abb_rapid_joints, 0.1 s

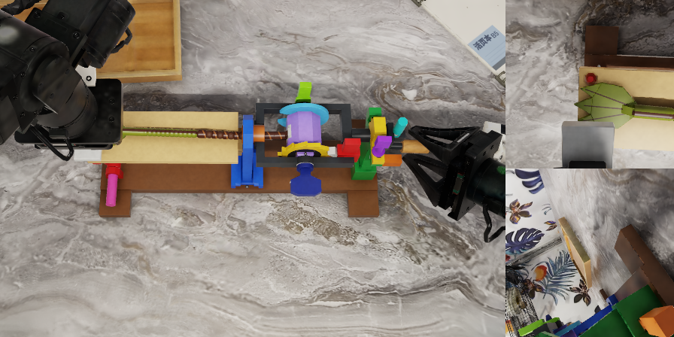R joints -11 89 23 27 -55 80, 324 -230 79, 61 71 -36, -51 0 -86, 39. L joints -29 93 85 -71 -8 -30, 299 165 169, 22 4 -97, 3 -100 -3, 21. Camera -4 -6 834, 36 -2 -93, 1 -100 3
T_ROB_R: MoveAbsJ [-10.9,88.6,22.8,27.2,-54.8,79.6], vmax, fine, tool0;
T_ROB_R: g_MoveTo 38.8;
T_ROB_L: MoveAbsJ [-28.8,93.4,84.7,-71.2,-8.0,-29.9], vmax, fine, tool0;
T_ROB_L: g_MoveTo 21.4;

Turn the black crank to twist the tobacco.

T_ROB_R: g_MoveTo 38.5;
T_ROB_L: MoveAbsJ [-27.1,97.0,86.9,-68.0,-6.1,-27.1], vmax, fine, tool0;
T_ROB_L: g_MoveTo 0.0;
